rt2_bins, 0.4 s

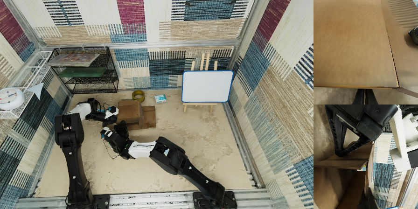R 398 163 98, 98 5 -20, 20 1 98, 2. L 448 211 39, 6 -82 -57, -100 -8 0, 0. Camera -108 -48 901, 62 1 -79, -2 -100 -3

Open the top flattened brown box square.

0 128 128 128 127 130 130 255 143 149 133 128 128 128 255
